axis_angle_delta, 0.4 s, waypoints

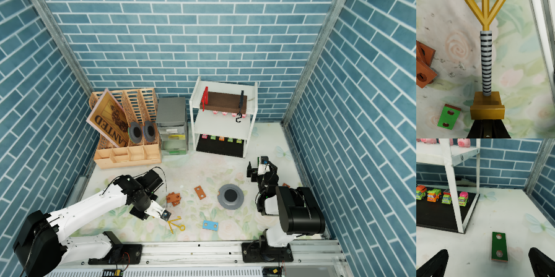R 362 -325 102, 97 -7 -22, -5 -99 9, 92. L 146 180 75, 0 -4 -100, -91 42 -2, 11. Camera -128 -60 894, 64 -1 -77, -1 -100 1

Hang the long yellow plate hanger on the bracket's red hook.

right position: 0.0 0.0 0.0
left position: 6.9 -5.1 10.0; rotation: -0.62 -0.29 0.73 31.5; gripper: 0.4
